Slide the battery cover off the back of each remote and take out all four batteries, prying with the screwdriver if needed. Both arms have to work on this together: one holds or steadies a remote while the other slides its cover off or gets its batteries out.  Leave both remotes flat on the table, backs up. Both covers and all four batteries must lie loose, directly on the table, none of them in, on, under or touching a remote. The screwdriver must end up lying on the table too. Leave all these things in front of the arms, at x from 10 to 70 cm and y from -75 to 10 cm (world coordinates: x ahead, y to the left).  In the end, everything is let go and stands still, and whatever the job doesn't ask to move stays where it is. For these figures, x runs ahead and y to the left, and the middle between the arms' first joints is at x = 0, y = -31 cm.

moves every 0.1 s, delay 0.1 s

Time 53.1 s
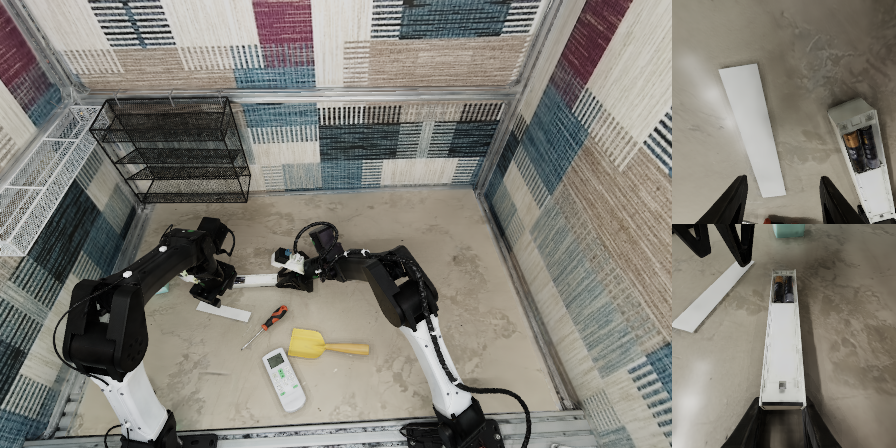C550 R455719378411546496496500600028 L422710360501600504543496590051

R502502500 L504493512499529502500
R502502500 L504492512499530502500
R502502500 L505492513500530502500
R502502500 L505493514500530502500
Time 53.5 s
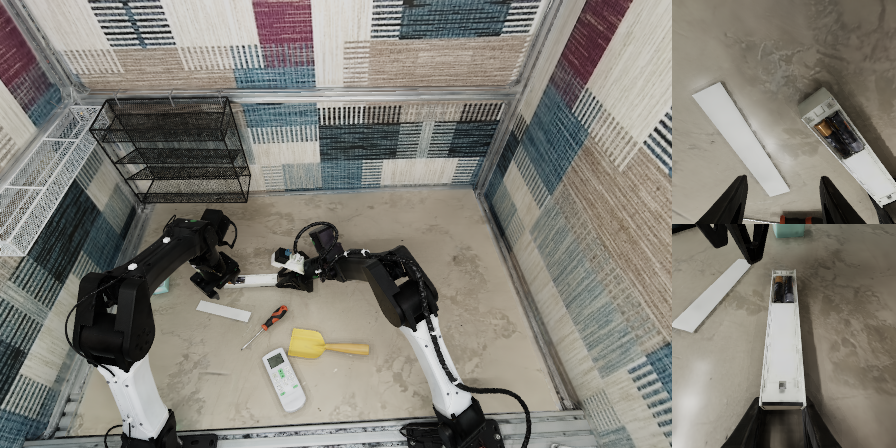C550 R455719378411546496496500600028 L423709365501600503565497576051

R502502500 L505495513500530502500
R502502500 L506496513500531502500
R502502500 L506496513501531502500
R502502500 L507496514501531502500
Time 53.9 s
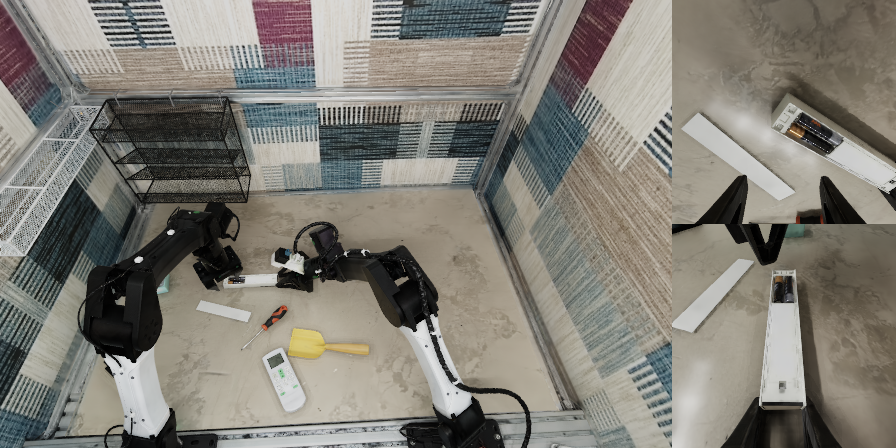C550 R455719378411546496496500600028 L423708370501600502583498555051

R502502500 L507497514501531502500
R502502500 L507498514501531502500
R502502500 L507499513501531502500
R502502500 L506500512501529502500
